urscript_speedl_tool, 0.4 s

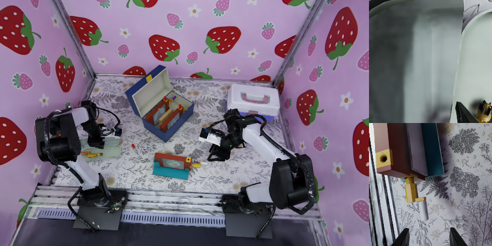R 123 793 365, -55 83 -9, 27 28 92, 44. L -401 887 477, 0 100 1, 13 1 -99, 56. Camera 911, 1 83 56, 100 -1 0

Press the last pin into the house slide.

speedl(in_tool([-0.041, 0.045, 0.003, 0.43, 0.47, 0.31]), a=5) # right
rq_move(132) # right
speedl(in_tool([0.000, 0.008, -0.001, 0.02, 0.00, 0.01]), a=5) # left
rq_move(164) # left
